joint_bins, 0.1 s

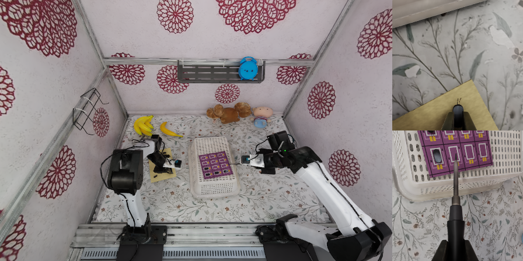R joints 18 67 67 -64 -12 -70, 246 -187 209, 37 33 -87, 93 -4 38, 15. L joints -3 109 66 -52 24 100, 303 220 19, -10 -41 -91, -97 23 1, 9. Camera -126 81 886, 64 -1 -77, -1 -100 1

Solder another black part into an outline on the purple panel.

128 128 128 128 128 128 0 128 123 132 121 128 125 14
